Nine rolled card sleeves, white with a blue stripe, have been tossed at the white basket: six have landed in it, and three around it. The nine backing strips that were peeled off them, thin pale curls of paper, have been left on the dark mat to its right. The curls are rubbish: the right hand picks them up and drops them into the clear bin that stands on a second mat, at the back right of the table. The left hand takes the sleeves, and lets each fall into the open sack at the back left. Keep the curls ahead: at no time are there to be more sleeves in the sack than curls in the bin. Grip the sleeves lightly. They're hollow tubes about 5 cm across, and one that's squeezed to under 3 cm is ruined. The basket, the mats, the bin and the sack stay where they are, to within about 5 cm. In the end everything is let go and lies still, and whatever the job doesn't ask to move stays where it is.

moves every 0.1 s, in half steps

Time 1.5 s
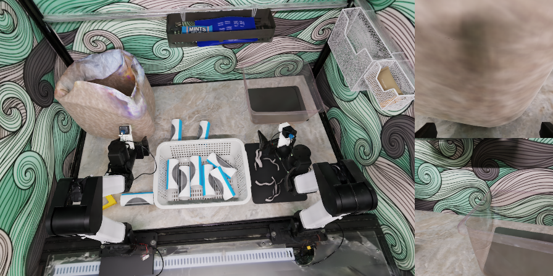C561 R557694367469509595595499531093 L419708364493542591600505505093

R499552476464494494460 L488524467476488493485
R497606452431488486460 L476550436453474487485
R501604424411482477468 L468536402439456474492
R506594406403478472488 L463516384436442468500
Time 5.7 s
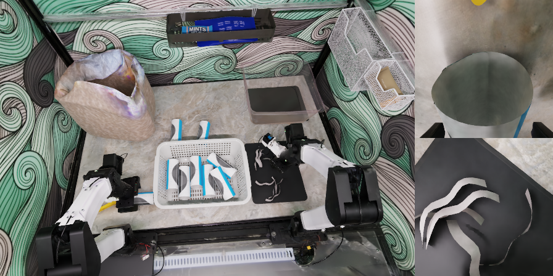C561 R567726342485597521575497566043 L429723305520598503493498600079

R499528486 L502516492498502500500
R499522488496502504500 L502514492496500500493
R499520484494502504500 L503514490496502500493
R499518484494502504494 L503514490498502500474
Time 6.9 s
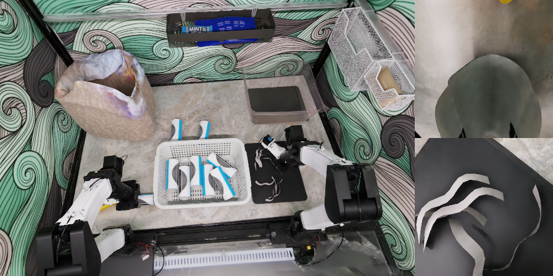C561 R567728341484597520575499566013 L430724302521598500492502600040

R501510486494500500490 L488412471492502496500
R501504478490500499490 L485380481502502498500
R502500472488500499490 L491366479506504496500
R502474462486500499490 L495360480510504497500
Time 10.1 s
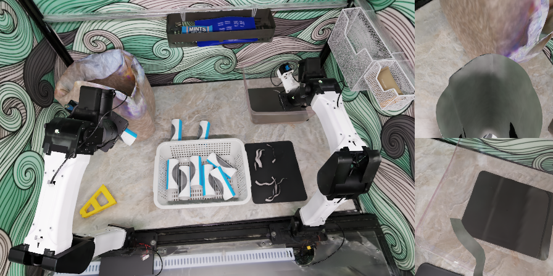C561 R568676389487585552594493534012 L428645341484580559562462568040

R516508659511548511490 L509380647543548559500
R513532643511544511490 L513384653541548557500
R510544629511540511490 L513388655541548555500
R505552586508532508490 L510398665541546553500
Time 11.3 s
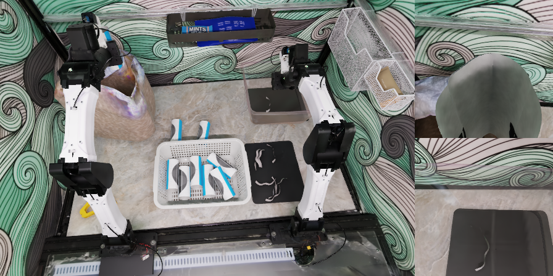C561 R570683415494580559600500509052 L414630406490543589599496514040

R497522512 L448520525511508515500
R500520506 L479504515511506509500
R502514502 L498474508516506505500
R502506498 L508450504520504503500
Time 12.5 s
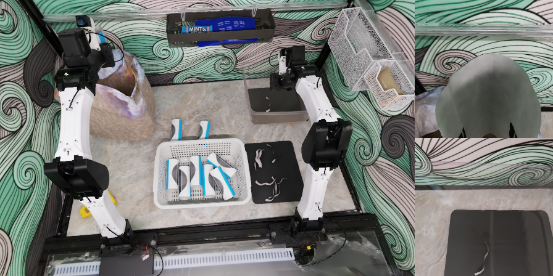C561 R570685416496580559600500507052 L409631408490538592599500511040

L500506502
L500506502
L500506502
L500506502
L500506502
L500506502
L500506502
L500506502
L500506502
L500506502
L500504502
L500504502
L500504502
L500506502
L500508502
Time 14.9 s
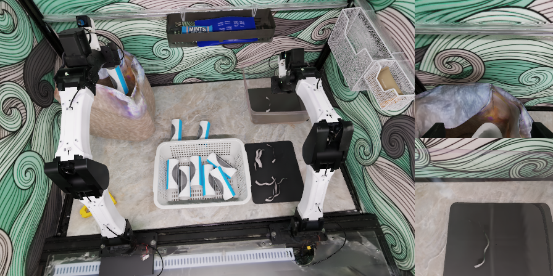C561 R570688411496583556600500507042 L409632408490539591599500511078

R496446396498506500500 L528506460488496501500
R495438376502508500500 L563502426480496503500
R496446366502510500500 L585494393472496502500
R496476362500512500500 L604484370468496502500
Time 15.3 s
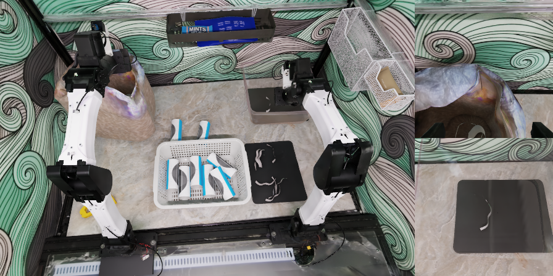C561 R568680389497584555600500505042 L421635401490550586599502510078

R496496368500512500500 L609484360466494502500
R497526378500512500500 L612504370466494500500
R499540392502514500500 L611528380462496498500
R497564410504514502500 L602572404458496493500
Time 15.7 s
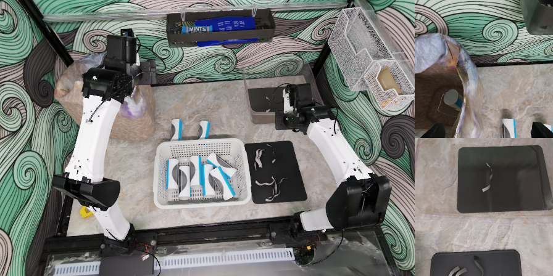C561 R567685368499586551600499503042 L442634385493561579600503506078

R497578424506514502500 L593598423455498489500
R497586444504512502500 L571638450447496489500
R498582460504512502500 L558670467438498490500
R499560478504510502500 L543696485430498492500
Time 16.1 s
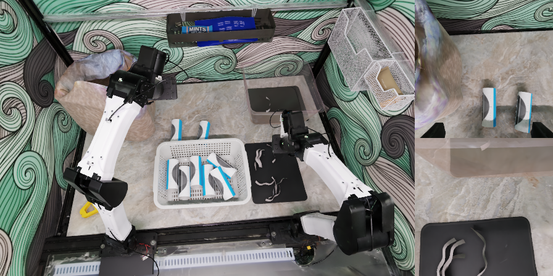C561 R566703351501589546600499499042 L458652377498579562600499505078

R501546484502510502500 L535702488424500493500
R500516500506508500500 L520676493432502494500
R501500510508506500500 L508648496440500494500
R501492514508504500500 L498596502460500496500
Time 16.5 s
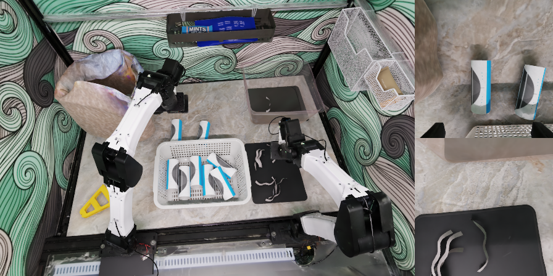C561 R566708348501589545600500497042 L464679378499594534600500504078

R503492512506504500500 L489560509474498496500
R503494510504504500500 L488528501484498497500
R504494508 L488512493490498497500
R504494508 L487506487490500499500
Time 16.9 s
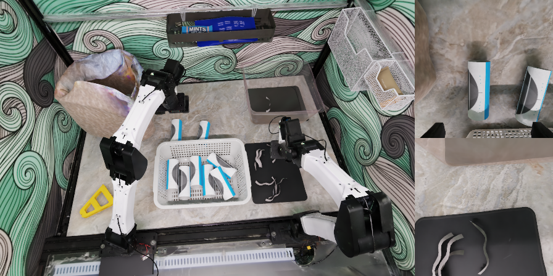C561 R566707349501589546600500496042 L464686381501596527600498505078

R504496506 L487506487492500500500
R502496506 L487506487492500502500
R502496504 L487506489492498502500
R500496504 L487506489492498502500
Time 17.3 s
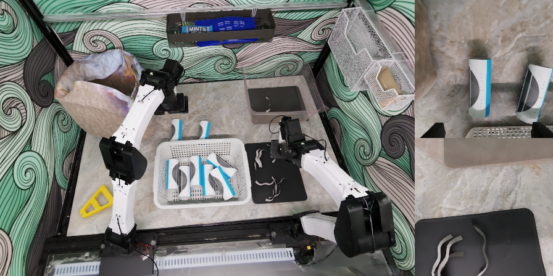C561 R566707350502588547600500495042 L463686380501597525600498505078

R500498504 L490504491
R500498504 L496504496
L500504498
R500498502 L502504502
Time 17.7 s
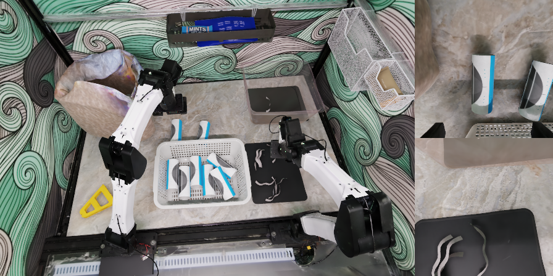C561 R566707350502588547600500495042 L462686379500597523600498506078

R498498502
hold
hold
hold
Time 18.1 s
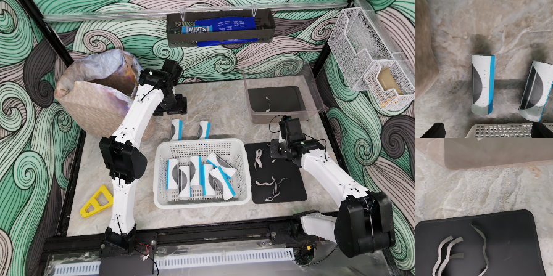C561 R566707350502588548600500495042 L462687379500597523600498506078

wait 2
R499508518506500500500 L507520514508502496500
R498516536510500503500 L512542529514504495500
R499536546512500501500 L511582525510504495500
R499554544510500501500 L509588523512506495500
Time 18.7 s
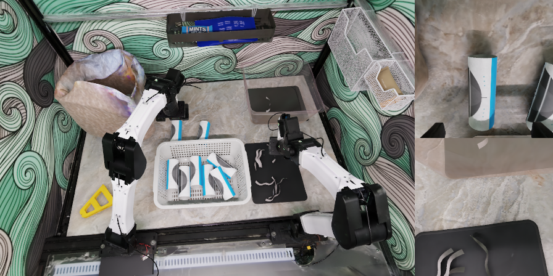C561 R566709355502586551600501495042 L462701379499598519600500504078

R503574524 L505588516512506495500
R504584508502498500500 L503586514510506495500
R504574496500498498500 L501568512510504495500
R502562494498498498500 L501556512510502497500
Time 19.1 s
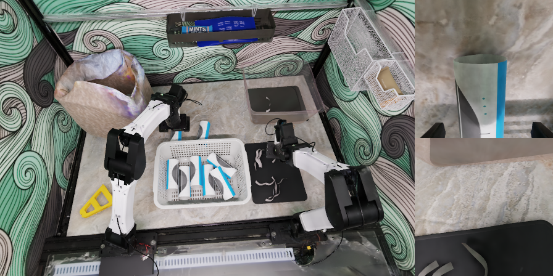C561 R566722356502587549600501494042 L462718378500599517600500502078

R500546494 L500544508506502498500
R503538490498498498500 L498538502
R503530486 L496532498502500500500
R503526484496498498500 L494532492
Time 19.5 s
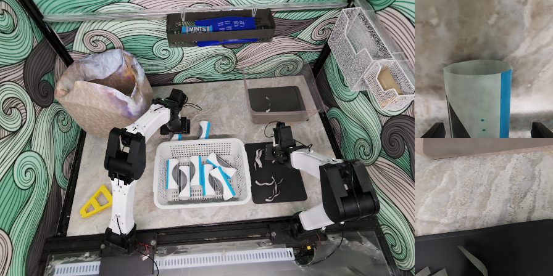C561 R566726357502587550600501494042 L462723378501598519600499501078

R503522482494498498500 L496520494498500502500
R505520482494498498500 L496516496
R505520482494498498494 L494514494498500502493
R503518482494498498494 L496512496498500500493
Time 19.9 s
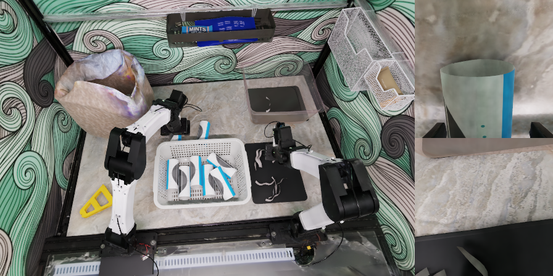C561 R566726357502587550600501494039 L462724378501598519600499501074

R503518482494498498473 L496510496498500500474
R503518482494498498476 L496512494498500500478
R503516484494498498475 L494510494498498502478
R503512490496498498486 L494510494498498502489
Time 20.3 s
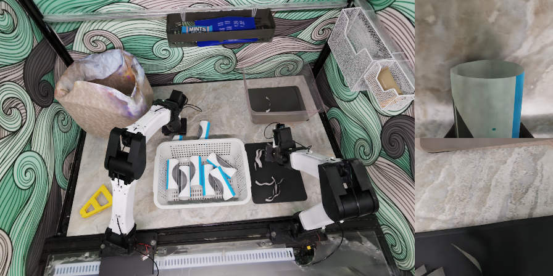C561 R566727356502587549600501494003 L462724378501598519600499501044

R503512488 L494506492496498502493
R503512488 L493508488494498502500
R503512486494500500500 L491494481492498504500
R503512484492500500500 L489478475490498503500
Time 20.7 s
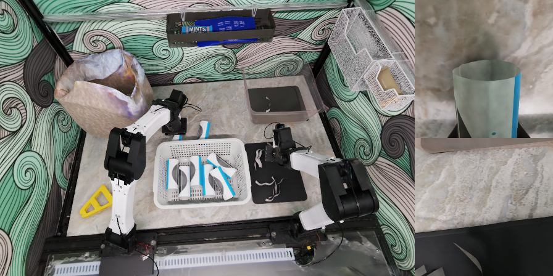C561 R566727356502587550600500495002 L462723378501598519600499501040

R503508478490500497499 L488440471490498503500
R506504470486500497499 L488402471494498502500
R506480462484500497499 L491356481502498500500
R511456457484500497499 L493320486510498497500
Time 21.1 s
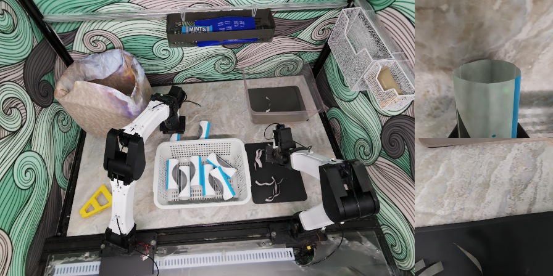C561 R567727353503589546600499495002 L461714376499599514600501501040

R506400466494500498499 L495294490520498493500
R502348492512500501499 L495292488522498493500
R497334518526500504499 L496324494524498493500
R497352524530500506499 L498358502522498493500
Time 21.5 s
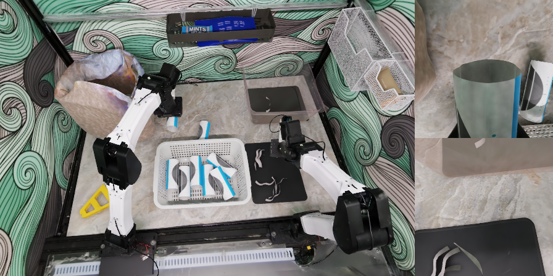C561 R567706354502584554600501495002 L462686379504596528600496501040

R497418512516500503499 L496414492512500497500
R498460502 L495450488506500498500
R498478500 L495476486
R500476504 L495480488
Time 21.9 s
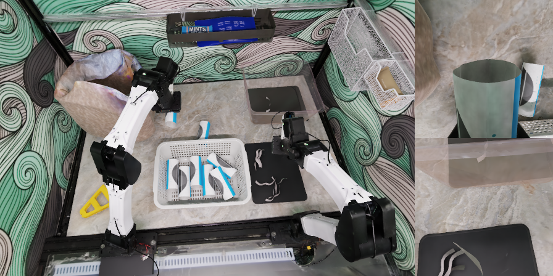C561 R567702354502583555600501495002 L462680379505595531600495500040

R500474508506500500499 L497478490
R500472508508500500499 L496478492
R498474508508500500499 L496478494
R500478506506500502499 L498478496
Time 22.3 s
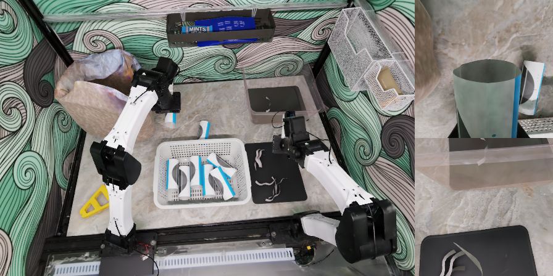C561 R567700354502583556600501495002 L462680378505595530600495501040

R500486504 L498480496
R500496502 L498486498
L498494500
hold
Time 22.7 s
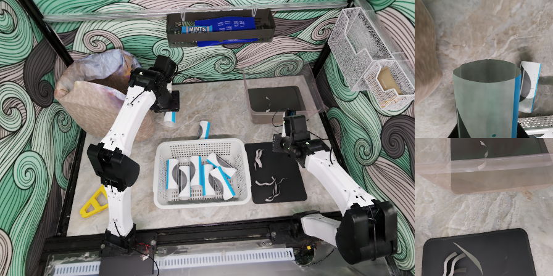C561 R567699355501582558600502495002 L462677378505594533600494500040

L500506502
L500506502
L500506502
L500506502
L500506502
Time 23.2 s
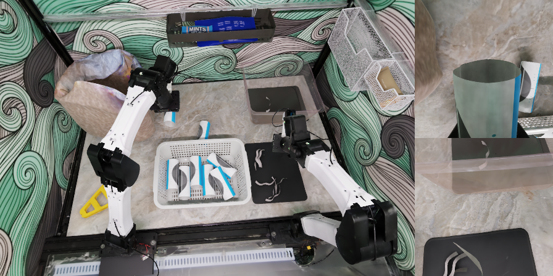C561 R567699355501582558600502496002 L462677378505594533600494500040

L500506502
L500506502
L500506502
L500506502
L500504502
L500504502
L500504502
L500504502
R502484504496500498499 L490480505512496505500
R506468508492500500499 L477454509522492507500
R511432543494498500499 L464410506535488510500
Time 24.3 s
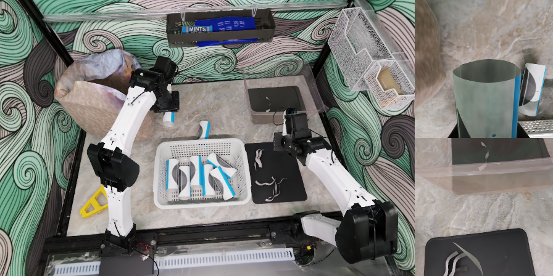C561 R567695356501582557600502495002 L460677378502594535600498502040

R516410573 L454362499550486509500
R521412611500496498499 L444324497560484508500
R524426634500494498499 L436314494562484506500
R529460648500494498499 L428322504560484506500
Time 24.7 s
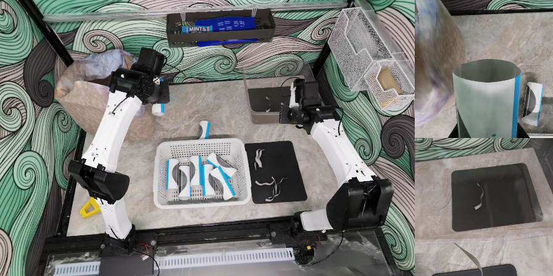C561 R572679377502579561600502494002 L452655377495582557600500508040

R531482658500492498499 L423330511558486505500
R531512658498492496499 L414334525558490505500
R530526660498492496499 L410332531560494504500
R528538642498494496499 L397340546562496504500
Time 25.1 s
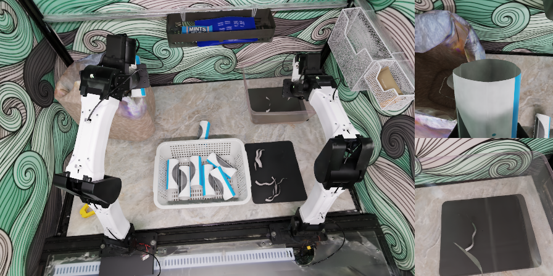C561 R578679404502578562600501496002 L437635382488566574599499516040

R525544624 L390348556564498506500
R517538589498496498499 L386374567562502508500
R510530567 L385394575560504510500
R504524534498496500540 L387436579551506511500
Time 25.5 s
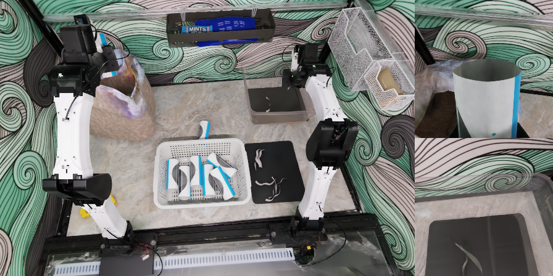C561 R582683419503578563600499497009 L414623392480547586597498523040

R499516518498498500540 L391470582543506511500
R498516506498498500536 L409498577533508510500
R498516506498498502512 L424508572525508510500
R498516506498498502506 L450516559518508507500
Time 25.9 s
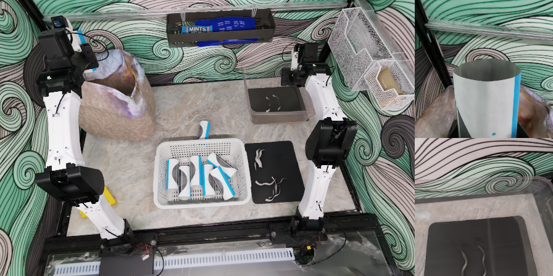C561 R582683420502578563600499497052 L396627400476538589596499526040

R498516506 L467522548508506504500
R498516506 L488508529506508504500
R498514506 L501490520508508504500
R498508504 L507474512512508503500
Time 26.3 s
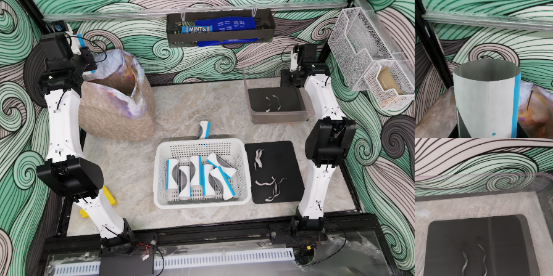C561 R582686420502579562600500498052 L391634405476540589597500526040

R500500504 L507468510514506503500
R500494504 L508470508512506503500
R500494504 L508472508512506503500
R500494502 L506476506510504503500
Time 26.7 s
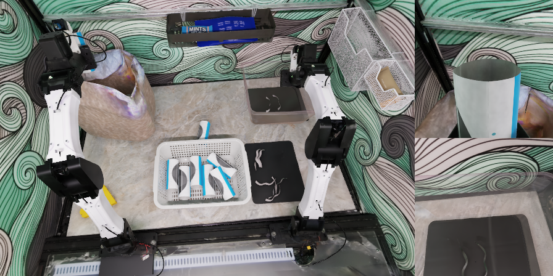C561 R582686421501579562600500498052 L391632406477537590597500524040

R500496502 L504482504508504502500
L504488502
L502494498
hold
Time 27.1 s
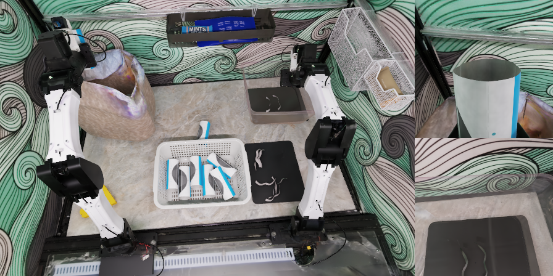C561 R582686421501578562600500498052 L392630407479534592597500523040

hold
L500502496
L500502496
hold
L500498496
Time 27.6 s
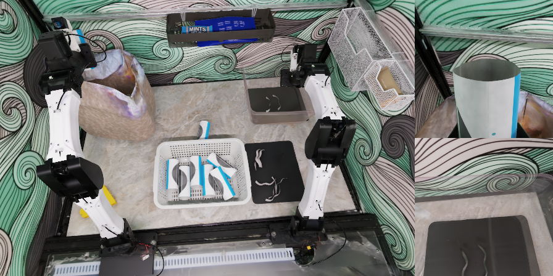C561 R582686421501578562600500498052 L392631407479534591597500523040

L500498496
L500496496
L500494496
L500494496
L500494496
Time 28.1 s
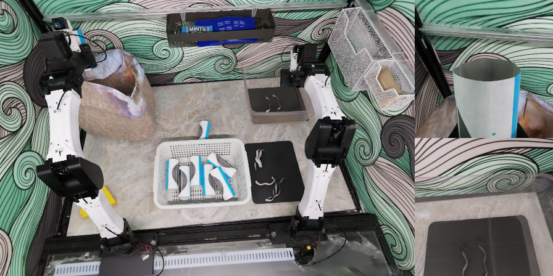C561 R582686421501578562600500498052 L392631407479535591597500523040

L500494496
L500496498
hold
hold
hold
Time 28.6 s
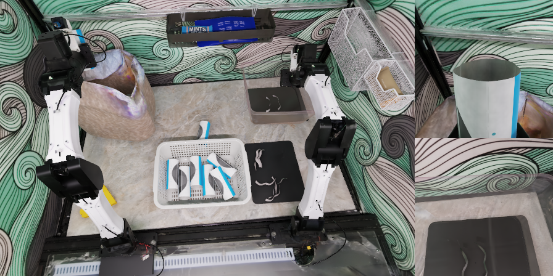C561 R582686421501578562600500498052 L392630407479534592597500523040

R502492472494510498490 L500504498496498498539
R505486444490520497490 L498508496494498498539
R504476394484532501495 L519514483486498497521
R499460354482542503500 L540520470480500499500
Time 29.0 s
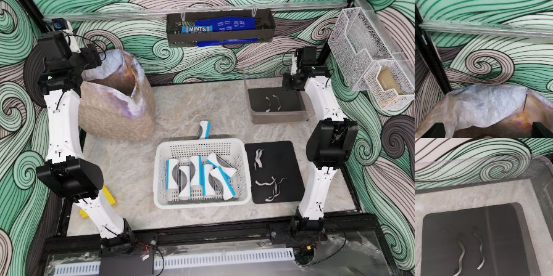C561 R583687413506582557599499490042 L392632405478538590597500523078

R488450325484550507500 L577518451470502498500
R483454315486556507500 L608510434466506498500
R485486309481560511500 L637506426466508500500
R488514307479562511500 L643510420464508500500
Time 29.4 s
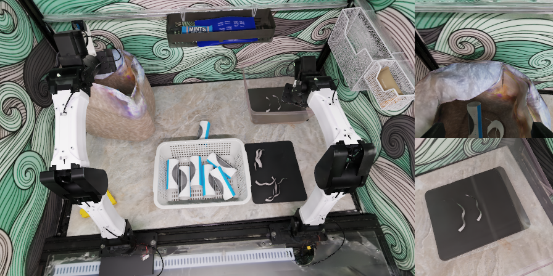C561 R578679386514586549595503468042 L410632397483551585598504517078

R489542309477564513500 L641526424464508498500
R487552311477566511500 L638538430462506498500
R487562317477566511500 L634558438462506498500
R487568323479566511500 L633568446462506498500
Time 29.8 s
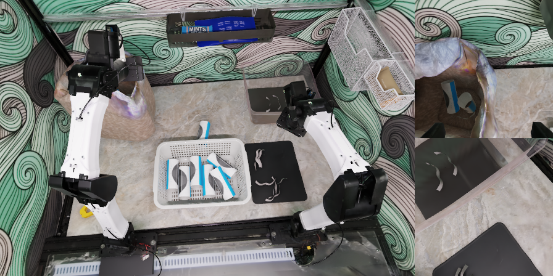C561 R573687359519592535582505444042 L435632386492562578600504507078

R488580325479566513500 L633594462462506496500
R490586329479568511500 L632610472460506496500
R493582349481562509500 L627630482460506496500
R494576367484558507500 L625644487458506495500
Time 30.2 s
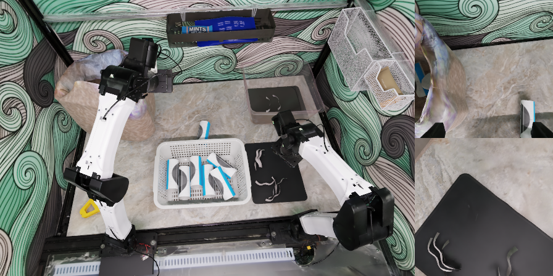C561 R570700336520596521564503423042 L457643380500573569600501498078

R500560398488548505500 L617656491458506497500
R503546416490538501500 L615662495458508497500
R507526444492526500500 L608674497456510497500
R508514462494518498500 L604678498456510495500
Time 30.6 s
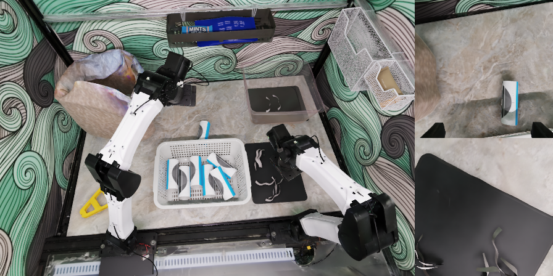C561 R568706327520597515552503414042 L472661379505583556600500492078

R512508473494512498500 L596682500458510495500
R512508473494506496500 L590684501458510495500
R512508473494504496500 L576672501462510498500
R512506473492504496500 L564658502466510500500
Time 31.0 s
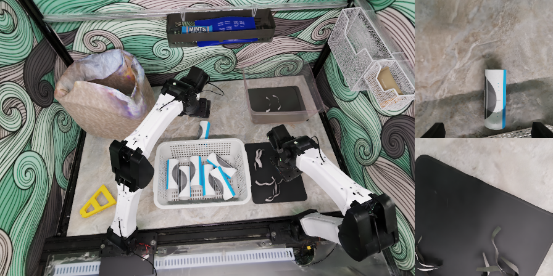C561 R568706326520597515548504412042 L485688379509593536599496487078

R511504477494502496500 L546622501474508502500
R509502483494500496500 L536592502482506503500
R507502486496500496500 L526556500490504501500
R504500492 L520536495492502502500
